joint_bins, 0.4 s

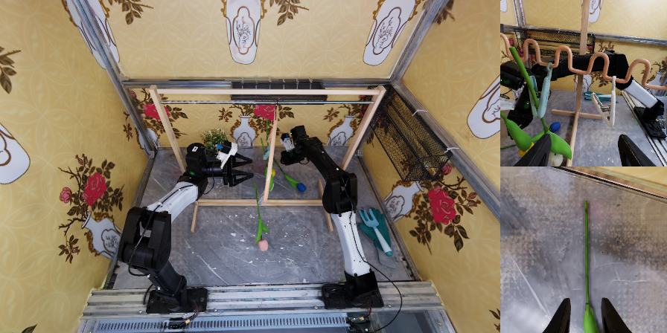R joints 14 148 139 -53 -11 -5, 583 -135 79, 41 28 -87, 38 -92 -11, 29. L joints -14 95 63 30 74 -3, 352 51 307, 3 -100 -1, -100 -3 9, 65. Camera -129 62 894, 64 -2 -77, -2 -100 1

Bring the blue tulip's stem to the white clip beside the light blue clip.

128 128 129 128 128 128 83 128 128 128 128 128 128 185
